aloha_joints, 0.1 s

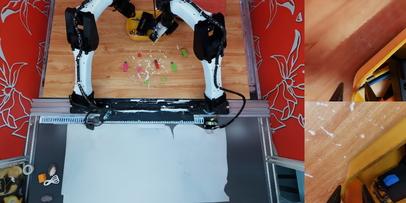R joints 29 130 110 -65 -1 -109, 397 -78 57, 5 5 -100, 66 74 7, 30. L joints -16 139 119 -49 15 22, 515 103 51, 26 -34 -91, -67 -74 9, 31. Camera -131 -15 843, 19 0 -98, 1 -100 0
[-0.272, 2.427, 2.076, -0.860, 0.257, 0.380, 0.33, 0.511, 2.270, 1.928, -1.140, -0.017, -1.905, 0.32]

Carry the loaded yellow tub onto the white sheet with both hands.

[-0.272, 2.427, 2.076, -0.860, 0.257, 0.380, 0.32, 0.512, 2.275, 1.910, -1.128, -0.023, -1.904, 0.32]
